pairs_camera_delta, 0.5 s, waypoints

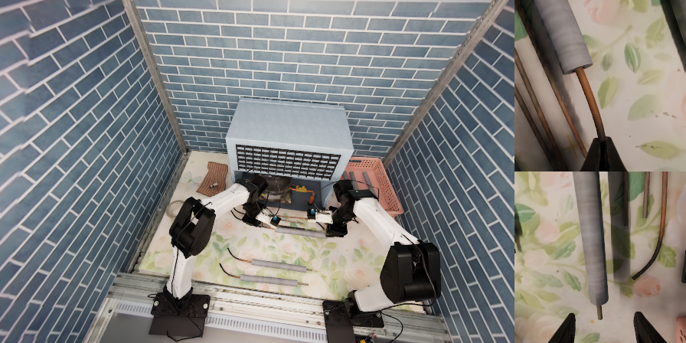R 289 233 837, -16 61 78, 21 -75 63, 51. L 11 231 895, 29 73 62, -50 67 -56, 5. Camera 906, 0 -64 -77

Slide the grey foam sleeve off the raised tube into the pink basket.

R: position x=-13 y=+4 z=+1 rotation rx=-0.3 ry=-3.0 rz=-1.7 grip=+1 | L: position x=+14 y=-8 z=-2 rotation rx=-1.2 ry=+1.0 rz=-1.0 grip=-5
